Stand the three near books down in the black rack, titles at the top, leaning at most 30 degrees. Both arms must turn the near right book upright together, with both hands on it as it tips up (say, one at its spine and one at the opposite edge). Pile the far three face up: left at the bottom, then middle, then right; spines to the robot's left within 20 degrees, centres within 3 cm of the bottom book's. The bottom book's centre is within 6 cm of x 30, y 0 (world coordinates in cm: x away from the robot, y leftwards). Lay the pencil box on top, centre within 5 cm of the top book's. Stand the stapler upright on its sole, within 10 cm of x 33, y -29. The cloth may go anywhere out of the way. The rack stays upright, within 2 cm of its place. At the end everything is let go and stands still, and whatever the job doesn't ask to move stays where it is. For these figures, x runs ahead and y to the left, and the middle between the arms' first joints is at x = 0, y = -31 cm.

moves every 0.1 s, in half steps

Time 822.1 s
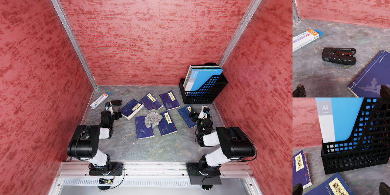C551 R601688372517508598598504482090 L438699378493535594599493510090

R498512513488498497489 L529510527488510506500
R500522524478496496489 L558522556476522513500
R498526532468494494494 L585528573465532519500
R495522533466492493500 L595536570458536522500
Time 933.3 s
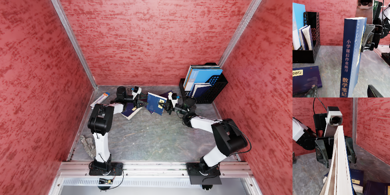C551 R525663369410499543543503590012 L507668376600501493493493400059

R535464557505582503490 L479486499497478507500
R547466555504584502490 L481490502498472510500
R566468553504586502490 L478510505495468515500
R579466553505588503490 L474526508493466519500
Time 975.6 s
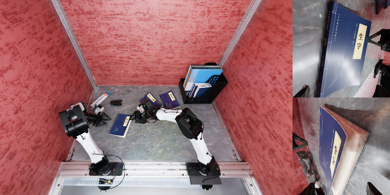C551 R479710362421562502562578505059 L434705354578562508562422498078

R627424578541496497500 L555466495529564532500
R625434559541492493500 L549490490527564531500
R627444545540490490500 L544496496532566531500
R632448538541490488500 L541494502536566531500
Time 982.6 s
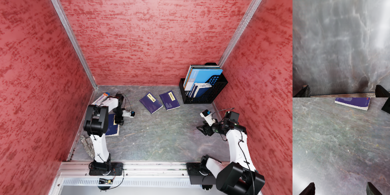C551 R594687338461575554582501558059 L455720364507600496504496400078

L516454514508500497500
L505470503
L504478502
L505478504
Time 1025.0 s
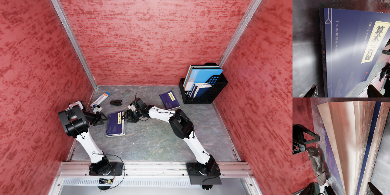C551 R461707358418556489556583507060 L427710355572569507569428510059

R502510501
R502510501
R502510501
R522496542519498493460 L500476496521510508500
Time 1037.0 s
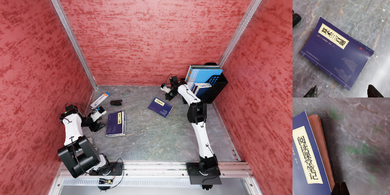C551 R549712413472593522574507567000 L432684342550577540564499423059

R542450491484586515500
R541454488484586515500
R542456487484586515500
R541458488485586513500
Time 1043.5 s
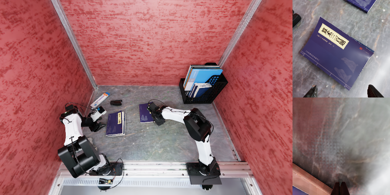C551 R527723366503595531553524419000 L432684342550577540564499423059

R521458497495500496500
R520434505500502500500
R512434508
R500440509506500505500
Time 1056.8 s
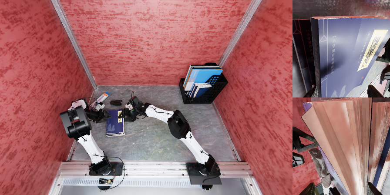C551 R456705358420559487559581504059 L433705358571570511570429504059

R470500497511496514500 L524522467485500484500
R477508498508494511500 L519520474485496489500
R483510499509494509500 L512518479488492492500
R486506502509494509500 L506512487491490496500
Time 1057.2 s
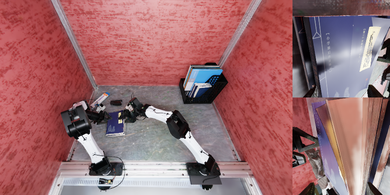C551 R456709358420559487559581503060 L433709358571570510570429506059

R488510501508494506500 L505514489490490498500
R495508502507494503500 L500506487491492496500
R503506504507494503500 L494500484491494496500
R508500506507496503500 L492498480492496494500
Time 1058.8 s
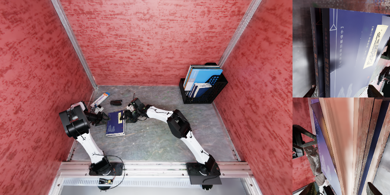C551 R458709358419557486557582508060 L430710356572569510568427512059

hold
hold
hold
hold
hold
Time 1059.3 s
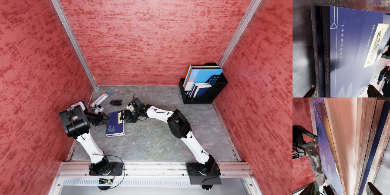C551 R458709358419557486557582508060 L430710356572569510568428512059

R498504499
R501506498
R501508498
R501510498
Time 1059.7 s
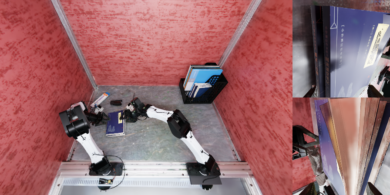C551 R458708358419557486557582508060 L430710355572569510568428512059

R501508498
R511488501 L487480498
R525468503 L477458498
R563446521515504492500 L475436519517516510512
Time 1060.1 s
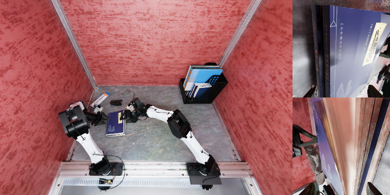C551 R459708357420559485558581508060 L428707356571569510568428511062

R600424541530508483500 L478422543533532518512
R633418552541508475500 L490424557542548524507
R645424553545508470500 L499434564543556525500
R654450535542504462500 L506450567543558527500
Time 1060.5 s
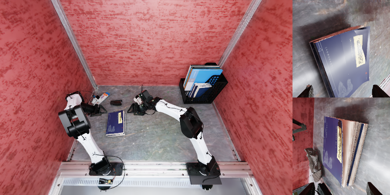C551 R477692366425566501565573521060 L425694366563576514577440480071

R658474517538502456500 L505466569541558526500
R660486503534498452500 L503484577540556528500
R664486496532496451500 L501490587542554529500
R666484486528494449500 L501502600542554529500
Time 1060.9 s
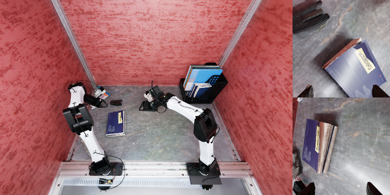C551 R499685367439578515577555533060 L425687380555582517575461447071

R669484480527494448500 L503514610544556529500
R668488469523492447500 L507542616538554527500
R667492460519490445500 L511564616535554525500
R666498448515488445500 L515592618531550523500
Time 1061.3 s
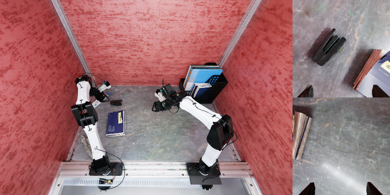C551 R523679364456586525585531542060 L426691398548585521561485422071

R664500443513486444500 L517612614529546523500
R664502434509486444500 L512588577519532516500
R662504429505484443500 L505556545513518510500
R616512447500488458500 L500522522508508506500
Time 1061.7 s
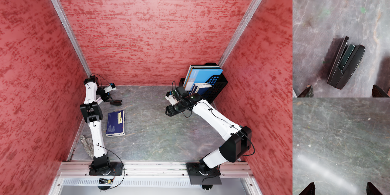C551 R545675356475592530587508549060 L429703408545587520549495413071

R570518465496492471500 L500508518507504503500
R534524480492496483500 L499508515505504503500
R519526487493500488500 L499506515505502503500
R517524488491502491500 L499512511
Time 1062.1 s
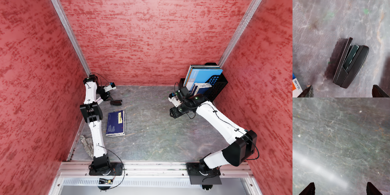C551 R550675354480593530586501552060 L428701410544587523547500412071

R514524489493502492500 L500520504
R511520492494502495500 L502520501
R507514494495502496500 L503518499
R503506499 L503508499
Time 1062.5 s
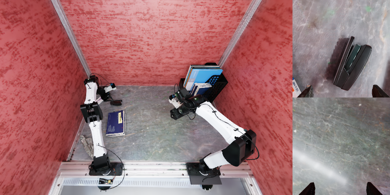C551 R552677352483594528586500551060 L428703410544587523547499412071

R501504503
hold
L502496501
L503496499
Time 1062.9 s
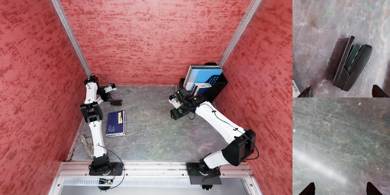C551 R552678352484595528586500551060 L428704410544587522547499412071

L502496501
L503496499
L502496501
L500496500
L500496500
L500496500
L498516513508502502500
L497536525518504504500
L501556516514504502500
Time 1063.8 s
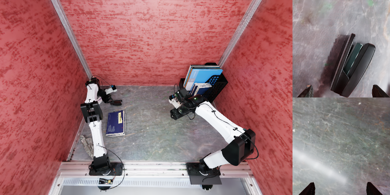C551 R552678352484595527586500551060 L428712409545587520547496412071

L503548512514504502500
L500520518518504504500
L500508518516502503500
L499496515514502502500
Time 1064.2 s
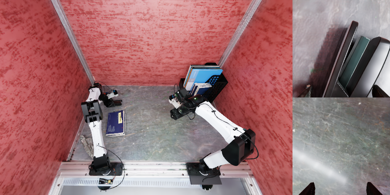C551 R552678352484595527586500551060 L429722408545587519547496412071

L499494511513502502500
L501496503506502501500
L503498495
L503496495
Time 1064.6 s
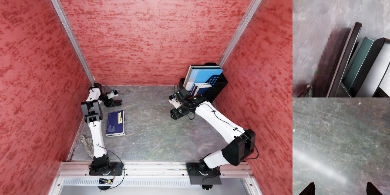C551 R552678352484595527586500551060 L429723409545587522546498411071

L503498495
L503496495500502500460
L503496493500502500460
L503496493498502499472
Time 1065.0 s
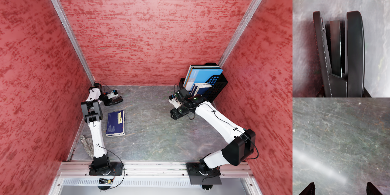C551 R552678352484595527586500551060 L429723409544587522546499411036

L503496493498500499490
L503496493498500499490
L503496493498500499490
L503496495
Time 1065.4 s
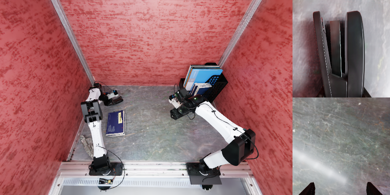C551 R552678352484595528586500551060 L429723409544587522546499411036

L503496495
L503466495
L502438496
R482502505499516511500 L501398498
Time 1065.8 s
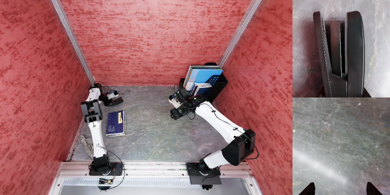C551 R552678353484595528586500551060 L430720406545587518546495411036

R466506511498534519500 L498364513508500502490
R451510514497548525500 L554378508503494488490
R443514513495554529500 L610408492492486474490
R439516511494558532500 L659444469479482461490
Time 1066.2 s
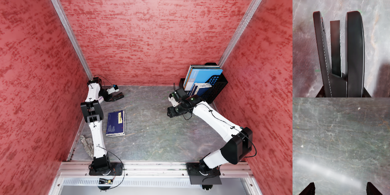C551 R546678355480593531595510531060 L437706405548586517548491413036

R440516509493560534500 L680452466478478454490
R441520508490560535500 L672448464480474453490
R441524503487560536500 L657442468482470454490
R442524501485560537500 L646442463481470456490
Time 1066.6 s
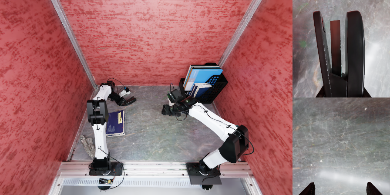C551 R537679357474590535596527503060 L465705392561579504551464422036

R440524500485560537500 L642444457478472457490
R441522499484560539500 L637448439474474457490
R439522498482558538500 L634450428471478458490
R441522494481558540500 L622448416469480459490
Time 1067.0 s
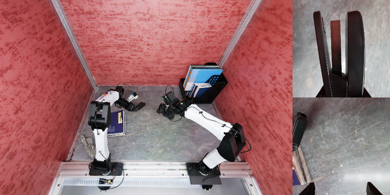C551 R528681357468587537587543474060 L486703375572569494552441438036

R441522494479556539500 L615448411466482460490
R440520491479556541500 L603450400463484462490
R440520491479556541500 L594452394460488463490
R460518492482540529500 L566454440474490470490
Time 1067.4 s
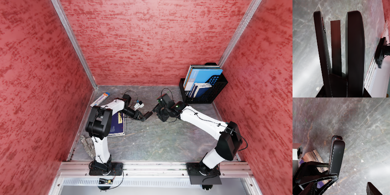C551 R518682357462584539567554449060 L500701352579558481547422459036

R479516492488526516500 L541456488491492476490
R494514495494512508500 L523460526505492480490
R498514495496506503500 L511466532510494485490
R501516494 L510468527510496485490
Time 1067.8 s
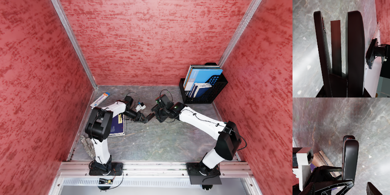C551 R516682357460583540559556442060 L504700350582554481545418464036

R500516491 L509470524511498485490
R502514492 L507472523510498487490
R502508496 L503478517509498491490
R501504498 L501486512506498496490
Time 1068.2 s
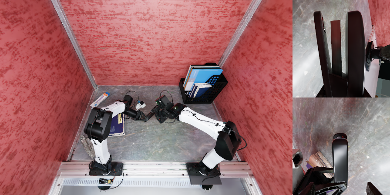C551 R517684356460583539559555441060 L504697353585550483542417462036

L501492507
L500498504
hold
hold
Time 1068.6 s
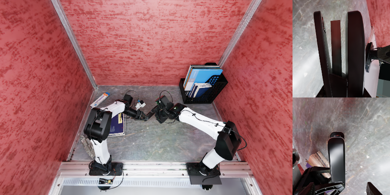C551 R517684356460583539559555441060 L504696353585550484541417461036

hold
hold
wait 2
R491518509
R482538520
